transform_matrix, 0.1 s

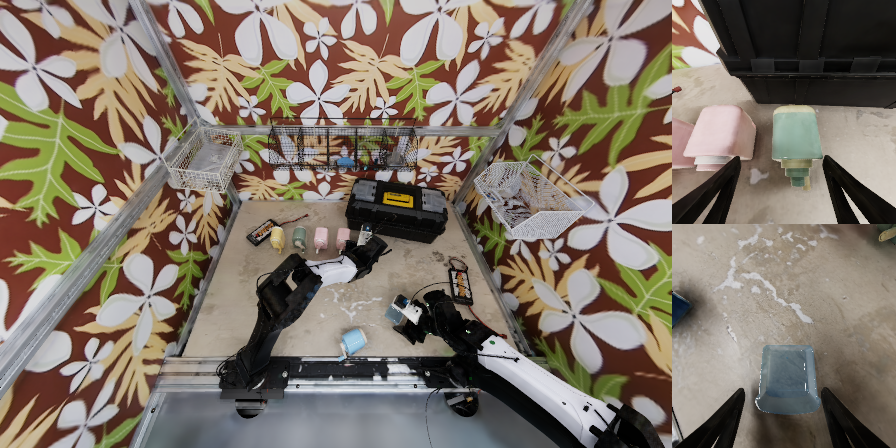R 154 -163 25, 34 51 -79, 83 -56 -1, 77. L 423 -45 77, 81 -10 -58, -15 -99 -5, 85. Camera -44 63 795, 63 0 -78, 0 -100 0
right matrix: 0.451 0.826 0.339 0.154 0.650 -0.564 0.510 -0.163 0.612 -0.010 -0.791 0.025; gripper: 0.077
left matrix: 0.564 -0.149 0.812 0.423 -0.122 -0.988 -0.096 -0.045 0.817 -0.045 -0.575 0.077; gripper: 0.085

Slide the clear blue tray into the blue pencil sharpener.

right matrix: 0.453 0.818 0.355 0.157 0.644 -0.576 0.503 -0.164 0.616 0.000 -0.788 0.021
left matrix: 0.549 -0.227 0.805 0.386 -0.137 -0.974 -0.182 -0.042 0.825 -0.010 -0.565 0.111; gripper: 0.084
